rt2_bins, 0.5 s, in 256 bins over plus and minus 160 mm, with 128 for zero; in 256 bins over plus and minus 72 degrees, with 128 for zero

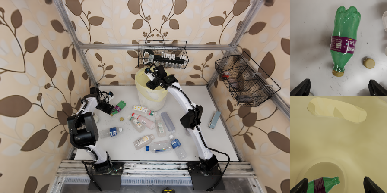R 549 24 234, 65 37 -66, 66 -71 24, 78. L 384 345 110, 35 -23 -91, -48 -88 4, 83. Camera -126 65 883, 63 0 -77, 1 -100 0

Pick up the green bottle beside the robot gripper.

0 128 128 127 127 129 128 42 133 125 119 127 127 128 28
